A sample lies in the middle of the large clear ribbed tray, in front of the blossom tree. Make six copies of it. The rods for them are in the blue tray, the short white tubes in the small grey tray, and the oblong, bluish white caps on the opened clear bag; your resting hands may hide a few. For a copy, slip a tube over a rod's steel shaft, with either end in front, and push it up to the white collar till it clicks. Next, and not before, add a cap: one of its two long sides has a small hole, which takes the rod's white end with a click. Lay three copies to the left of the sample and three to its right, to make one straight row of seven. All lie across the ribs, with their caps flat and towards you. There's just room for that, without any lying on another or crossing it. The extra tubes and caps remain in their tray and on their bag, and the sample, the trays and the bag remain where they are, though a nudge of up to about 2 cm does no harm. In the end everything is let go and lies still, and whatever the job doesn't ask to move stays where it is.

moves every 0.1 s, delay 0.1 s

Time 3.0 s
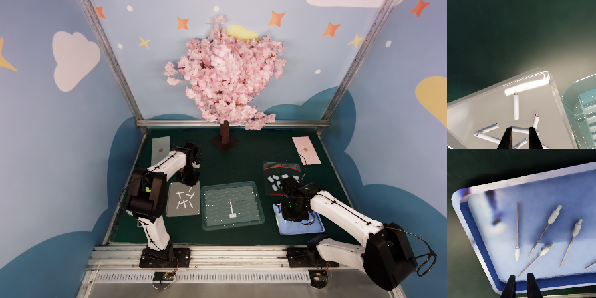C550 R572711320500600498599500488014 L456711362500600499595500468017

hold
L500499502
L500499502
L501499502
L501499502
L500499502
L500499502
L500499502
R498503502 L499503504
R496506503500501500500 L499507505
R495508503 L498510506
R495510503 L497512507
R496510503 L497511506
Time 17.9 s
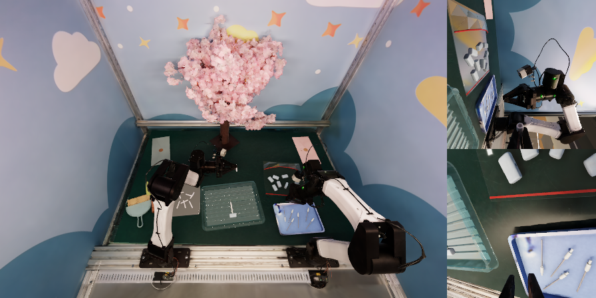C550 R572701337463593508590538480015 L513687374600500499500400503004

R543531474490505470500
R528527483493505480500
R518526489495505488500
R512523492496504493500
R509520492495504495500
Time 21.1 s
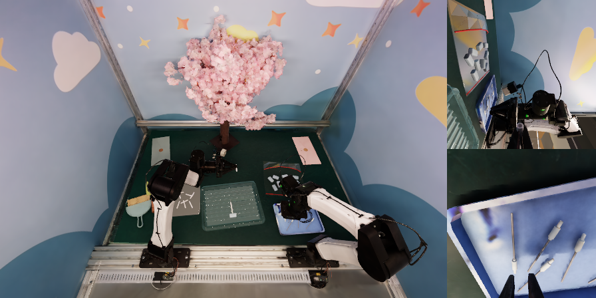C550 R572715322500600498599499487015 L513687374600500499500400503004

R496501500
R498504501
R498506501
R498506501
R498504501
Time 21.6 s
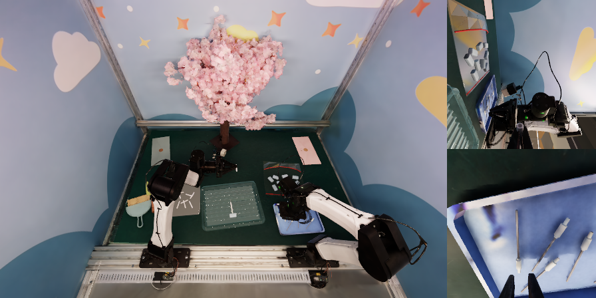C550 R571716321500600498599499486015 L513687374600500499500400503004

R498503502
R498503501
R498503501
R499502500
R499502500
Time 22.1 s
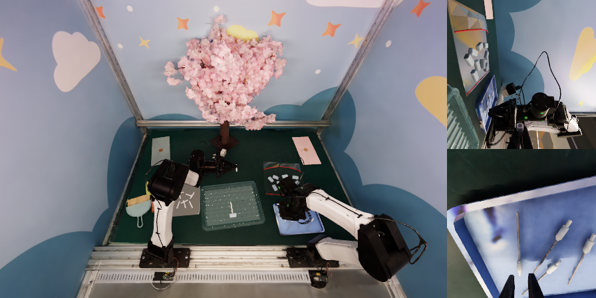C550 R571716322500600498599500486015 L513687374600500499500400503004

hold
hold
hold
hold
hold
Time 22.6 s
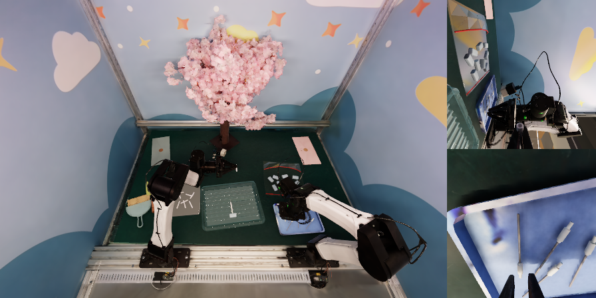C550 R571717322499600499599500486015 L513687374600500499500400503004

hold
R499503500500498500500
R498506501500497500500
R498507501500496500500
R498507502
R499507502
R499507501
R500506500
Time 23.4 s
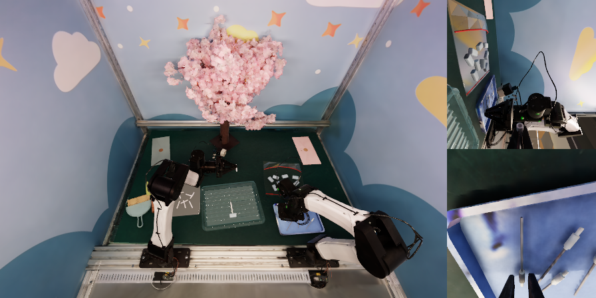C550 R570719322500600498599500487015 L513687374600500499500400503004

R500503501
R499501502
hold
hold
hold
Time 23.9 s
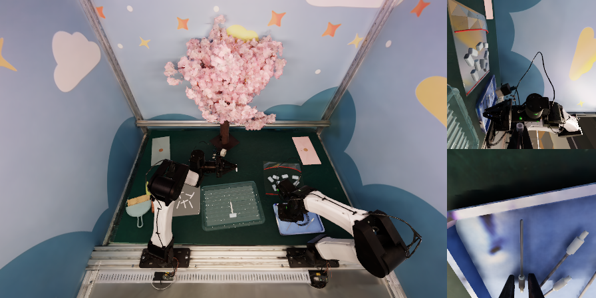C550 R570720322499600499599500487015 L513687374600500499500400503004

R500500500500499500490
R500500500500499500490
R501500499500500500495
hold
hold
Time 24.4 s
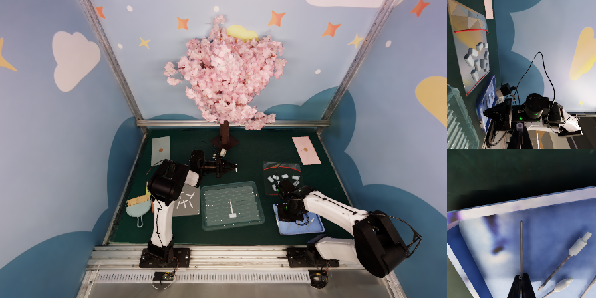C550 R570720322499600499599501489004 L513687374600500499500400503004

hold
R502500499499500499507
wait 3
R501490499
R501480499
R497472502500500506500
R491466508502500514500
R475462517503499528500
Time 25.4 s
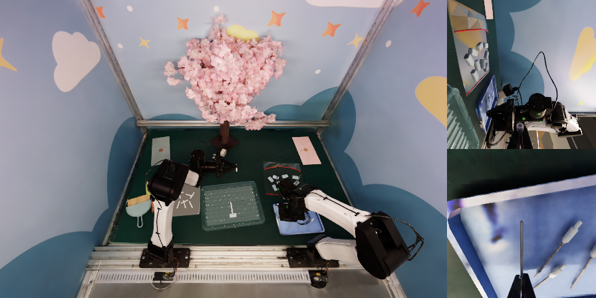C550 R570717321498600497599501489004 L513687374600500499500400503004

R462461522501497537500
R447463528502495544500
R439465530503494548500
R433467532504494551500
R431466536506496553500
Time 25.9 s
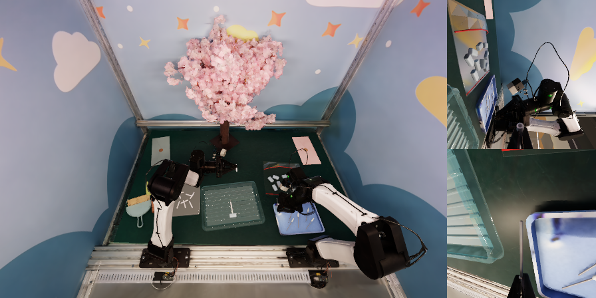C550 R558707328458591496590541488004 L513687374600500499500400503004

R430462539508497554500
R430460540509498555500
R432461536508498555500
R432460534507498555500
R437456529509497551500
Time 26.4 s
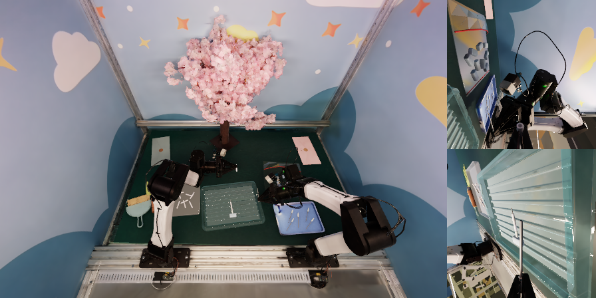C550 R536703339416554499553584487004 L513687374600500499500400503004

R441450528511498549500
R447449522512498545500
R452450515511497542500
R459452508510497535500
R465453502510496530500
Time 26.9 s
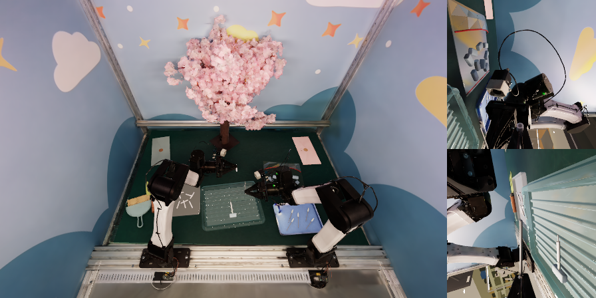C550 R522700348403524503523596487004 L513687374600500499500400503004

R473455498510496524500
R482458496510496519500
R491464497510498513500
R497473499509499509500
R499482499507499506500
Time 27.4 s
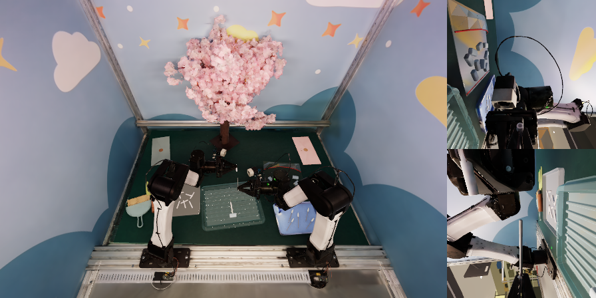C550 R514692348400505501504599491004 L513687374600500499500400503004

R499486499506499504500
R499489499506499504500
R499491499505499503500
R499492499504499502500
R499496499
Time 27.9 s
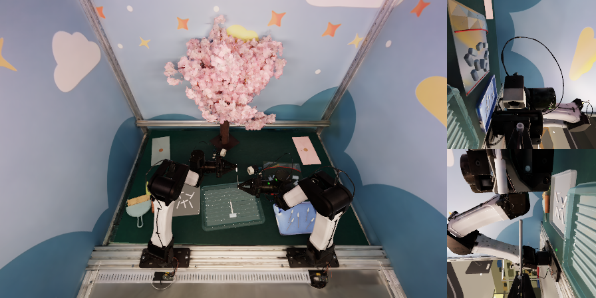C550 R513689348400501501501600495004 L513687374600500499500400503004

R499498499
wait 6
L502503502500498500500
L503505503500496500500
L504506505500494500500
L503505502500497500500
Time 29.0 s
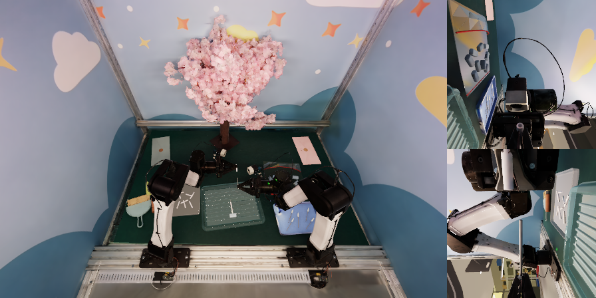C550 R513689348400501500501600496004 L513688374600500500500400503004

L502503499501500500500
L501502498
L501502499
L501502499
hold
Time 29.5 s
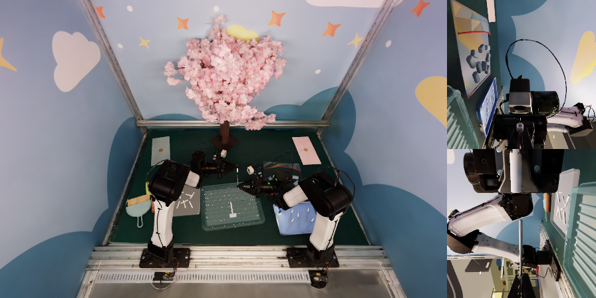C550 R513689348400501500501600496004 L514688374600501502501400504004

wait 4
L500502500
L500502500
hold
hold
hold
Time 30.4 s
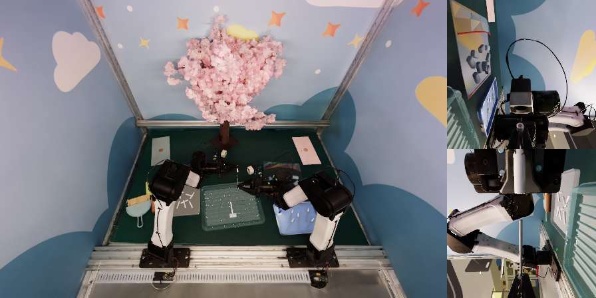C550 R513688348400500500500600496004 L514688374600500502500400503004

hold
L499501497
L499501495
L499501494
L499498493501502500500
L500496492501504499500
L500495494501503499500
L500495495501503499500
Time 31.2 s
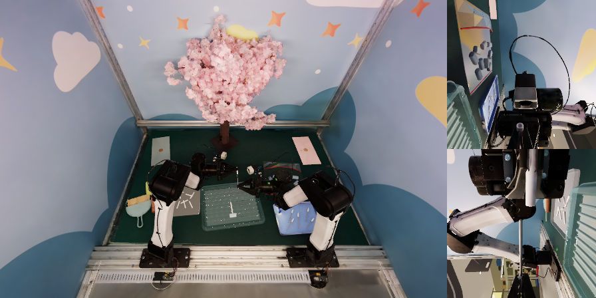C550 R513688348400500500500600496004 L513690372600501501501400503004

L500496496
L499497497
L499497497
L500497498
L500498498
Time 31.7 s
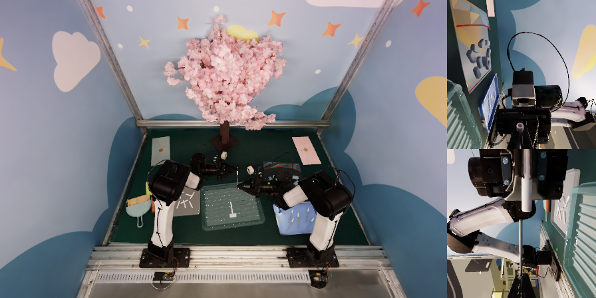C550 R513688348400500500500600496004 L514689371600500499500400502004

L500498499
L500498499
L500498500
L500498500
L500498500
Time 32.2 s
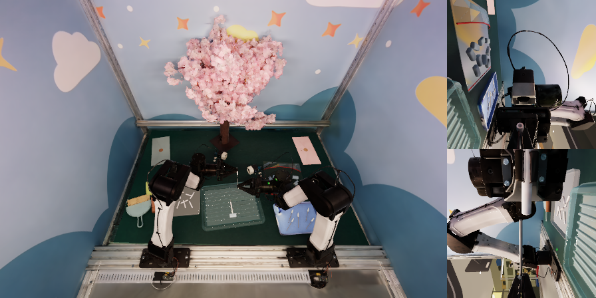C550 R513688348400500500500600496004 L513689371600500498500400503004

L500498500
L500498500
L500498500
L500498500
L500498500496500500500
L500498500491500500500
L500498500492500500500
L500498500494500500500
L500498500497500500500
L500498500
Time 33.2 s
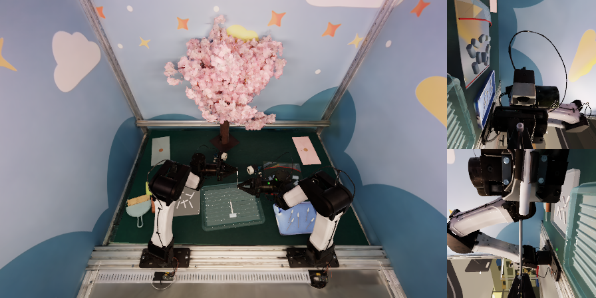C550 R513688348400500500500600496004 L513689371600500498500401510004

L500498500
L500498500
L500498500
L500498500
hold
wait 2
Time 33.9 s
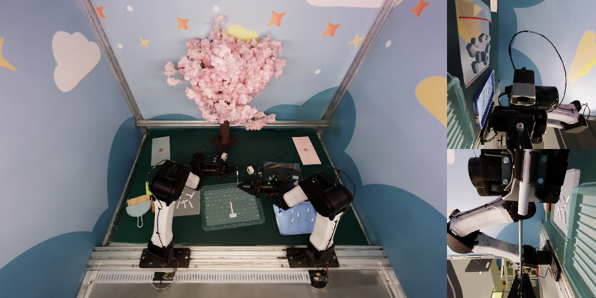C550 R513688348400500500500600496004 L513689371600500498500401512004

hold
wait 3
L499501506500496500500
L499500510500494500500
L499500513500492500500
L499500512500492500500
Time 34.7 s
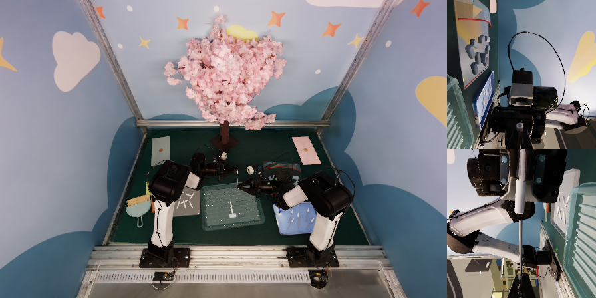C550 R513688348400500500500600496004 L513689371600500499500401511004

L499501507500494500500
L499501501500495500500
L499501500500497500500
L499500497501499500500
L500498497502502500500
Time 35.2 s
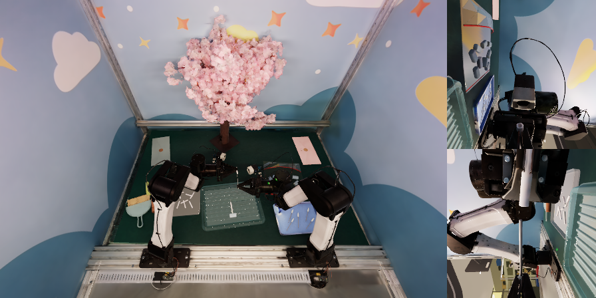C550 R513688348400500500500600496004 L513690372600501504500401513004

L500498497
L500499498
hold
hold
hold
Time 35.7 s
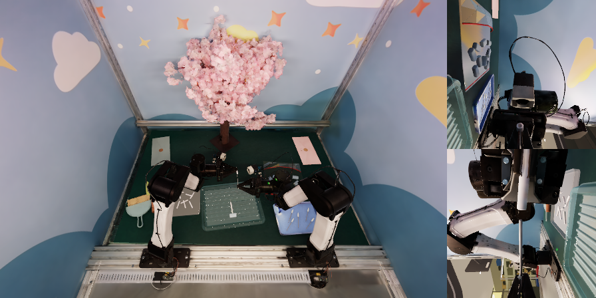C550 R513688348400500500500600496004 L513689371600501503500401513004

L500500497501502500500
L500500494501504500500
L500500491501506500500
L500500490501506500500
L500500493501505500500
L500500495501503500500
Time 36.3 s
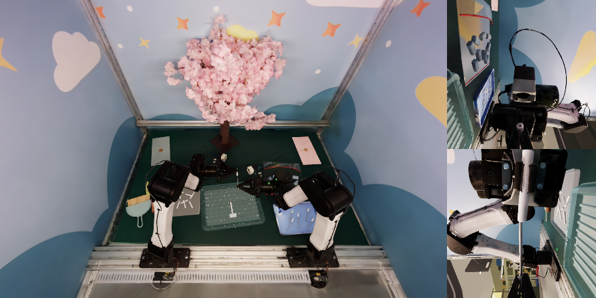C550 R513688348400500500500600496004 L513689369600501498501401512004

L500500497
L500500498
hold
hold
hold
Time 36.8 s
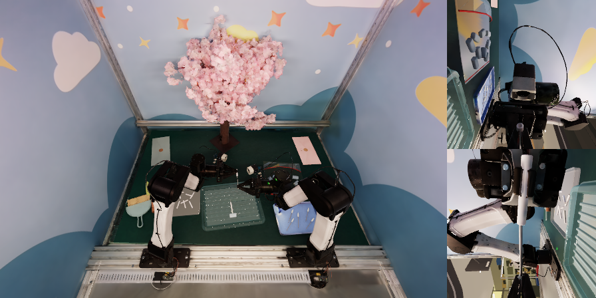C550 R513688348400501500501600496004 L513689369600501497501401512004

hold
hold
L501498495505499500500
L501497490510497500500
L501497482509497499500
L502497479506496499500
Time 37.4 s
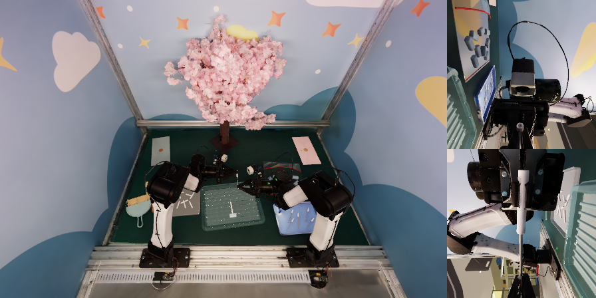C550 R513688348400501499501600496004 L513689366600501496501400507004

L501498478504497499500
L502498476503498499500
R501500502 L502498480503499499500
R501500502 L502498486503499499500
L501498494503498499500
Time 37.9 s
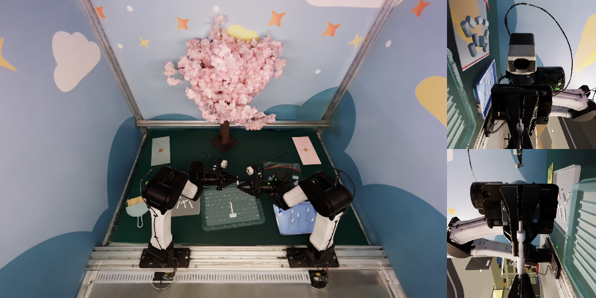C550 R513689347400501499501600496004 L513688357600501498501400505004

L501499498502498499500
L501499498
L501499498
L501499498
L501500498
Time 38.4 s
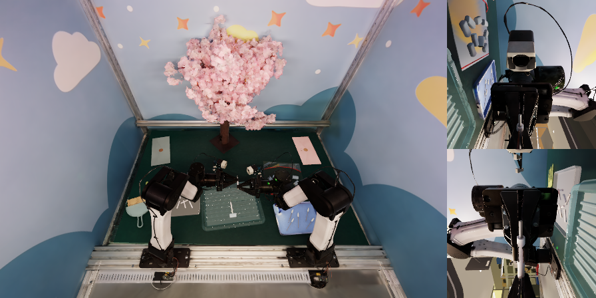C550 R513688347400500499500600496004 L513688356600501499501400504004

L501500498
L501500498
L501500498
L501500498
L501501498
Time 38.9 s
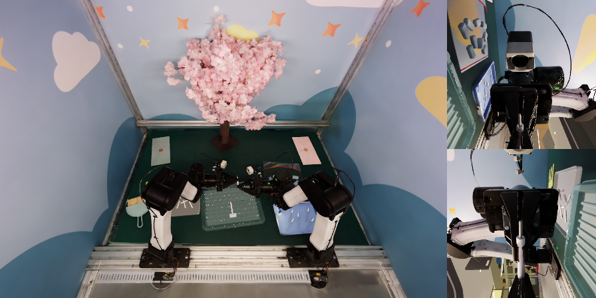C550 R513688347400500499500600497004 L513688356600500500500400502004

L501501498
L501501498
R503501500500501500540 L501501498
R506501499500501500540 L501501498
R518501496500500500527
R530501495500499500506 L496500506
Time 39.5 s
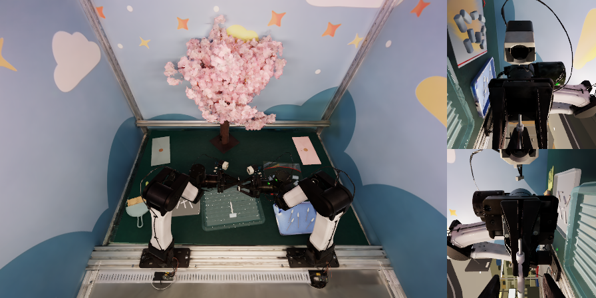C550 R514689348400500501500600497044 L514688354600500497500400502004

R538501497499498493500 L496501507
R539501497499496487500 L497501506
R549507501496494474500 L497500506
R560519506491494464500 L498500505
R574535513485495454500 L499501504
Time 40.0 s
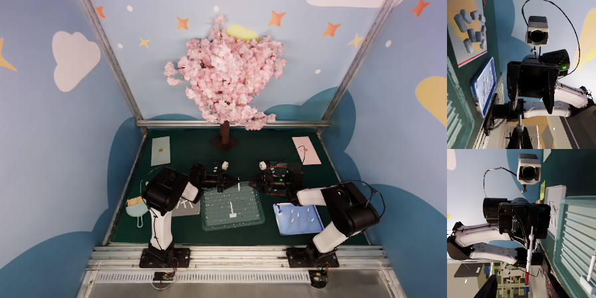C550 R527685353401510508510599504048 L514688354600500497500400503004

R592541514481497445500 L500500502
R609539516481498438500
R622540516479498431500
R632542512476498425500
R638543506474497422500
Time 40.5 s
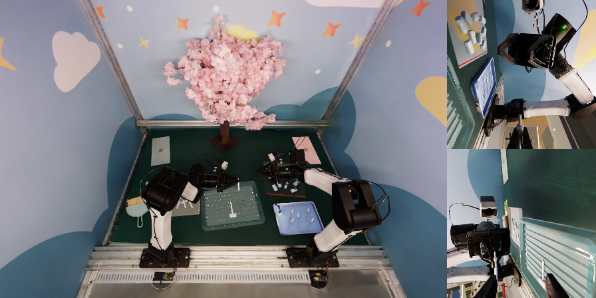C550 R542692368411542517543590499048 L514688355600500498500400503004

R638544501472497422500
R631545496471498425500
R606544487472498438500
R575544480475500453500
R548538481480500467500
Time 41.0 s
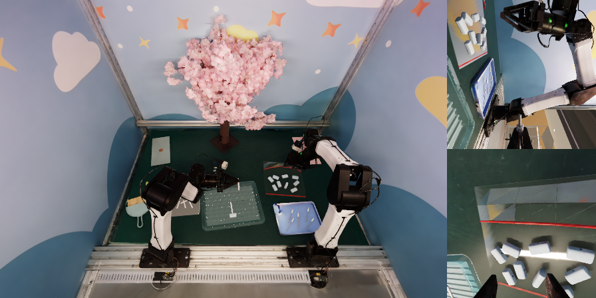C550 R585702382473595512594529483048 L514688355600500498500400503004

R534530490487501475500
R518526493491501485500
R507526495493501493500
R501525493494501498500
R498525490493501500500
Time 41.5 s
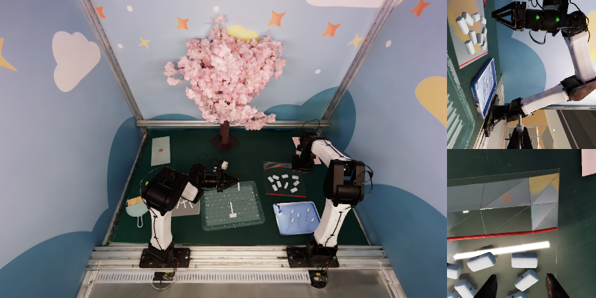C550 R597710381499600504598501482048 L514688355600500498500400503004

R496520488492501502500
R495516489492501502500
R494515488492501503500
R494513488493501503500
R494513488492501503500
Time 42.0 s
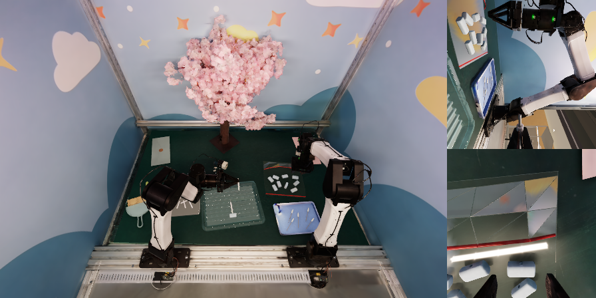C550 R598713382501600505598500482048 L514688355600500498500400503004

R494513487492501503500
R494512487492501503500
R495508489494501502500
R496503493497501502500
R497501496
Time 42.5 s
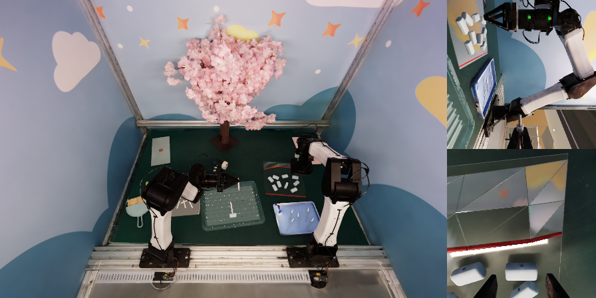C550 R597716379501600499598499481048 L514688355600500498500400503004

R498500498
hold
hold
R500498501
R501498501
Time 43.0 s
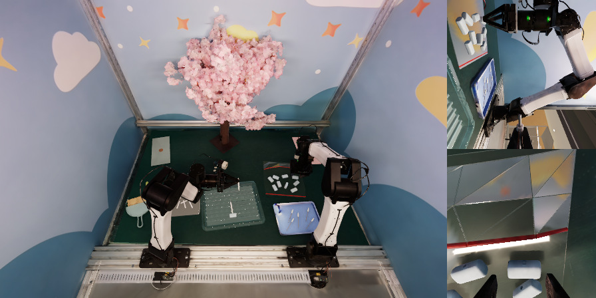C550 R596717378499600498598500481048 L514688355600500498500400503004

R501498501
R501498501
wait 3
R502501500
R504503499500499499500
R504503498
R503505501
R502507502
R502506503
R503508503
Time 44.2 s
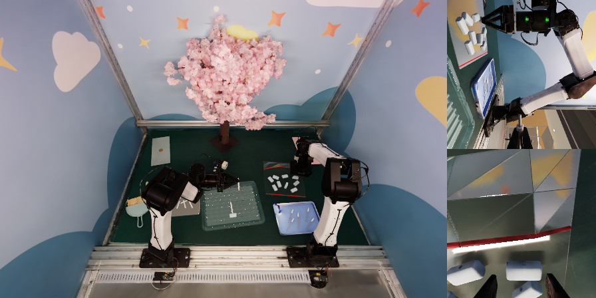C550 R596718377499600496598500481048 L514688355600500498500400503004

R503509502
R502508502
R502506502
R503504503
R503504503
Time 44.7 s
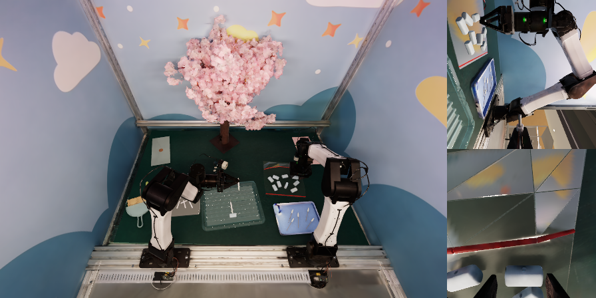C550 R596719377499600497598500481048 L514688355600500498500400503004

R502504502
R502504502
R502504501
R502504501
R501504500
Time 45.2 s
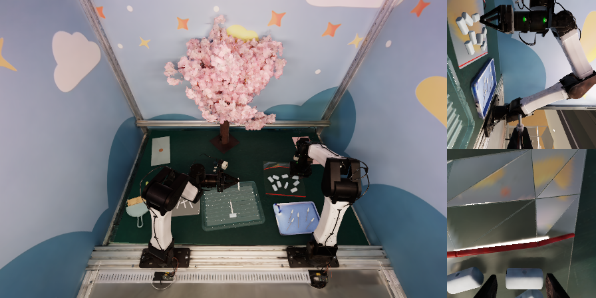C550 R596720378499600498598501482048 L514688355600500498500400503004

R501503499
hold
hold
hold
hold
R501499500500500500476
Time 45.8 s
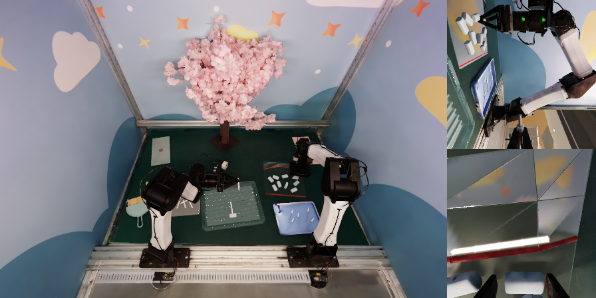C550 R596721378499600498598500482048 L514688355600500498500400503004

R501499500500500500476
R501499500500500500487
R501499500500500500494
R501487500500500500494
R501474500500500500495
